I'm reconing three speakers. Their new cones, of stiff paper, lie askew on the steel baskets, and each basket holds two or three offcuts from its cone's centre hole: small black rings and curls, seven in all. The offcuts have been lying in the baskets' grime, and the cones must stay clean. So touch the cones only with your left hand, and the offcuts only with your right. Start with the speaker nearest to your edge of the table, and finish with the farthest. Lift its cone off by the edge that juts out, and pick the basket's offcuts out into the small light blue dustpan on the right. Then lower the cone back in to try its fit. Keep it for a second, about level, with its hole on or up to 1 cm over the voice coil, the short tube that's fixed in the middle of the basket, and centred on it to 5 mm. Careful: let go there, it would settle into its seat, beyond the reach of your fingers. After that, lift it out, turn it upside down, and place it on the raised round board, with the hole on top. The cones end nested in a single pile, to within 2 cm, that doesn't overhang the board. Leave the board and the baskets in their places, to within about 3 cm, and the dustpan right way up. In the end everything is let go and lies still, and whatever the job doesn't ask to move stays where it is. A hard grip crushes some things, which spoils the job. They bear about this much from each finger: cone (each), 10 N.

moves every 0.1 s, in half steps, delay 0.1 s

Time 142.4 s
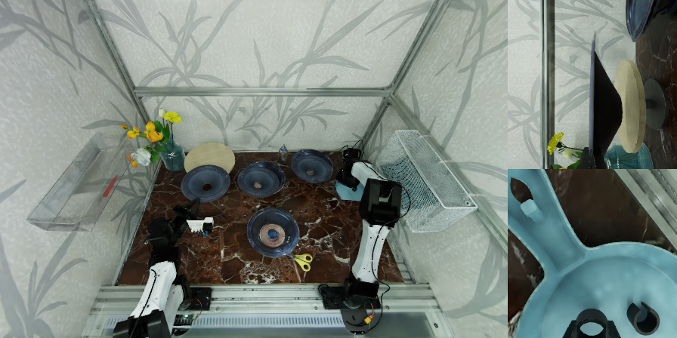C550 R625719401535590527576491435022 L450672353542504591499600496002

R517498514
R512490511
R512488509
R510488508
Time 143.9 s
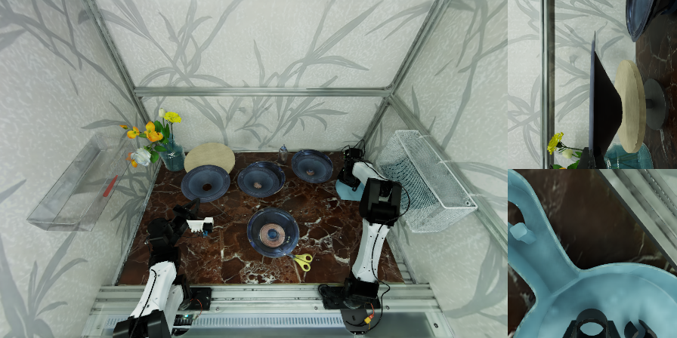C550 R627718402536589529575491435022 L450672353542504591499600496002

hold
R500500500500500500514 L499502504500494500500
R500500500500500500511 L498502508500486500500
R498500500500500500507 L519502508500482498500
R500500500 L536500506502480498500
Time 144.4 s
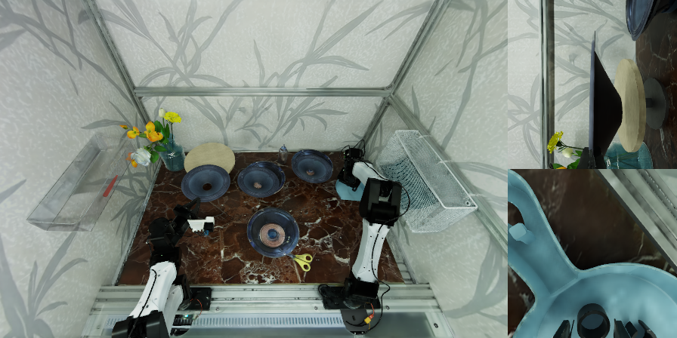C550 R627718402536589529575491435034 L452673353540504592499600496002

R497498493498502502500 L556500498505482497500
R495494487496504501500 L561500493505482497500
R484482478496504501500 L564500488505480495500
R474470470496506499500 L563494483508480494500
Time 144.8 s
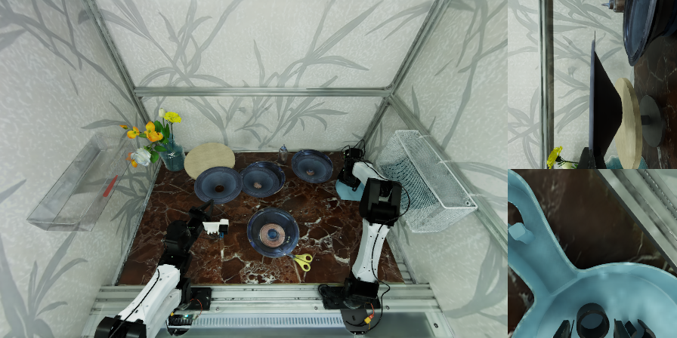C550 R627718402536589528575490435034 L468674350542504591498600497002

R463456463 L563490477508478492500
R451442460 L561492475507476489500
R451440471504500501500 L563490465507476487500
R459446481506496501500 L563486459507476485500
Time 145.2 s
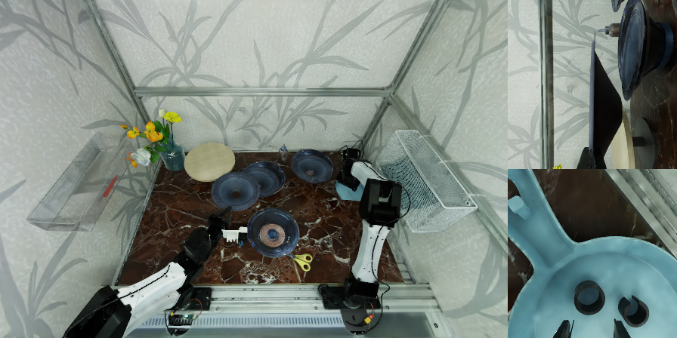C550 R623714399537589527575489434034 L486678343543506590496600495002

R475466482 L568480445508476483500
R484480482 L571474438509478479500
R485484484 L581472424507480479500
R487482487 L585476412505482479500
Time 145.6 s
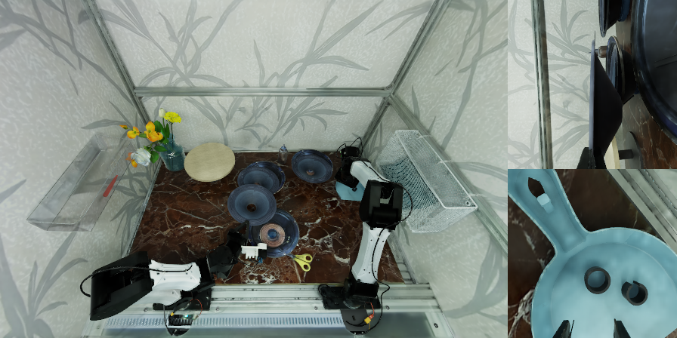C550 R621712398537589528575489435034 L502683330544507589493600496002

R486482489 L579484411503486476500
R487482487 L572496416501490478500
R488482489 L546508443500492480500
R491486494 L533516462500496480500
